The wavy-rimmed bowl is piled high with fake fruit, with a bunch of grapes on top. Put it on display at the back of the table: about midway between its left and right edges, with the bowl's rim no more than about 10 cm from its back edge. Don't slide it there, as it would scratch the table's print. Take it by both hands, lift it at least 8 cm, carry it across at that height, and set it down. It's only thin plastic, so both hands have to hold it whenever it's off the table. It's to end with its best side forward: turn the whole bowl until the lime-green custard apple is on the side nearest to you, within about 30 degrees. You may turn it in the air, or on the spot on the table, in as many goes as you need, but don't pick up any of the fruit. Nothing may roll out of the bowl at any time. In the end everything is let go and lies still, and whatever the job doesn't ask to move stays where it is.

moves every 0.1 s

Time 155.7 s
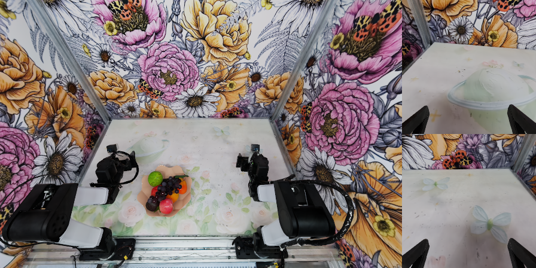C550 R564678367507535593600498494094 L403672365486530595599497515095

R493500494498500503460 L502500498498503498460
R487499487497500505460 L504500496496505496460
R477497477494500510465 L509499493493509494464
R472494471493501513485 L511494491492512491484
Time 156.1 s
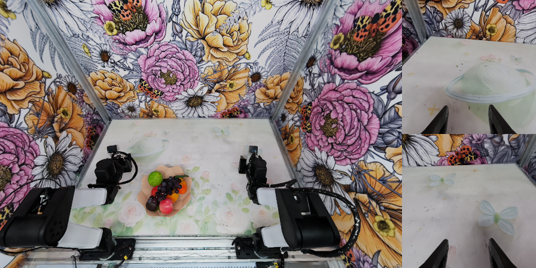C550 R559677363503539592600503496044 L404674363491535593599495512045

R477497474493502512492 L511494492493512491492
R477504471490503513500 L513495493492514490500
R478510467487504513500 L516497493490515489500
R480509469488503512500 L515495494492514490500
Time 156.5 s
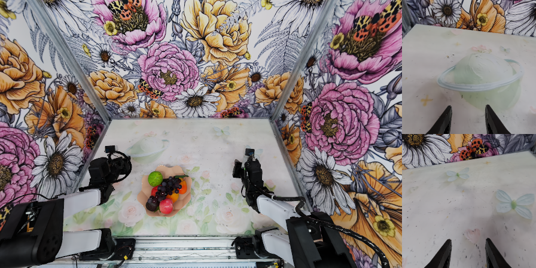C550 R549675355495544590599515498040 L406674359504544590599487502041

R480506469489504513500 L516492493492515490500
R479509467488504513500 L517493491491516489500
R480509469488504511500 L515492492492514490500
R480506469489504512500 L516490491492515490500
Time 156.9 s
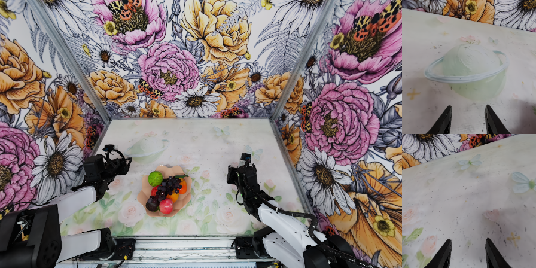C550 R539675345488551585596527497040 L409675357518552584597476494041

R481506468488505512500 L517491490492517490500
R482503473490505511500 L515490491493515491500
R481499473490506512500 L516490490493516491500
R479496473490506513500 L518492488492517490500
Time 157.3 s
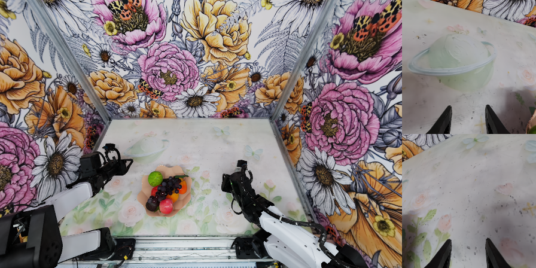C550 R531678335481559578593537494040 L411674354532557576593467485041

R481492477493506512500 L516492489493516490500
R480489478493506513500 L516493488492516490500
R479490476492507513500 L517496486490517489500
R480490479493506512500 L516495487491515490500
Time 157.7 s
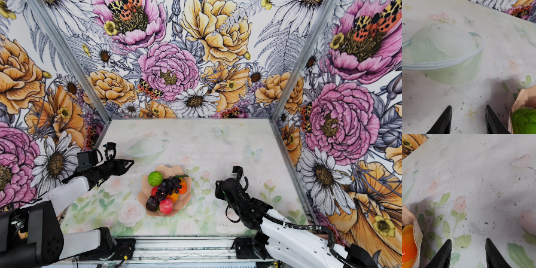C550 R522677325473564572588547491040 L414673352545560566588458478041

R479489478494507513500 L516494486491516489500
R479489477493507514500 L517495484490517488500
R480489480494507512500 L515494485491515488500
R479487480494507513500 L516494484491515487500
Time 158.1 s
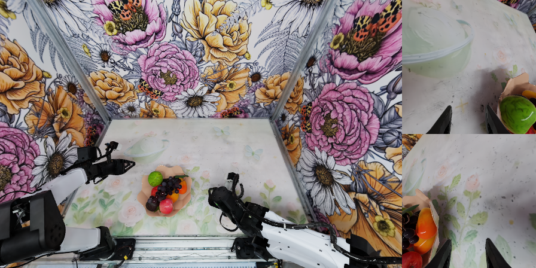C550 R514676316466566567582556486040 L417673349557562554581449472041

R477487479494507514500 L518493481490516487500
R479489481494507512500 L516492484491515487500
R481490483494507512500 L515491484492514487500
R484489487495507511500 L514491483492512488500
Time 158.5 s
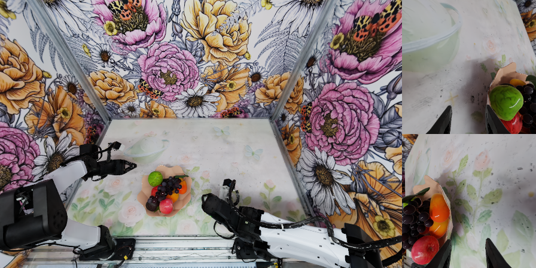C550 R506676308459567561575563481040 L420673346568561541574441467041

R485489488496506510500 L514490484493511488500
R486489491497506508500 L512490486494510489500
R488489494498506507500 L511490488495508489500
R491489496499505506500 L510490490495507490500
